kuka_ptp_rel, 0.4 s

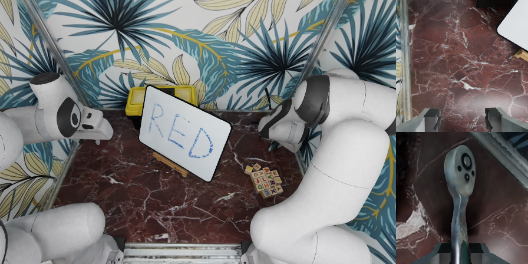R joints -16 32 1 -129 -1 161 75, 511 -443 25, 0 0 -100, -70 -71 0, 15. L joints 17 -33 -10 -163 -6 131 59, 329 354 263, 0 0 -100, 0 -100 0, 44. Camera -102 -45 882, 62 0 -79, 2 -100 2

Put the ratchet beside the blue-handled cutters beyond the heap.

R: PTP_REL {A1 0.24, A2 0.64, A3 -0.18, A4 0.27, A5 0.06, A6 0.29, A7 0.50}
R: GRIP(45.7)
L: GRIP(43.5)
